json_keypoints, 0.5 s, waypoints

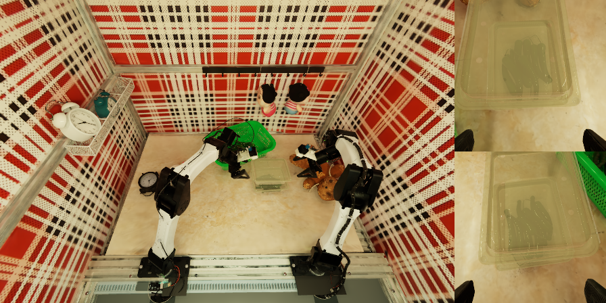R 377 -283 166, 1 72 -70, 100 -5 -3, 94. L 375 -39 158, -3 -70 -71, -100 1 3, 93. Camera -118 59 880, 64 -1 -77, -1 -100 1
{"right": {"points": [375.2, -369.5, 249.6, 319.9, -280.5, 168.2, 433.3, -286.1, 164.3]}, "left": {"points": [379.0, 45.3, 243.6, 318.5, -38.2, 160.0, 431.8, -39.4, 156.1]}}

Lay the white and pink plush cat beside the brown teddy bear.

{"right": {"points": [339.3, -385.0, 325.0, 326.6, -284.5, 238.7, 426.0, -342.0, 233.7]}, "left": {"points": [388.6, 163.7, 241.8, 350.9, 75.7, 149.4, 461.8, 106.2, 146.7]}}
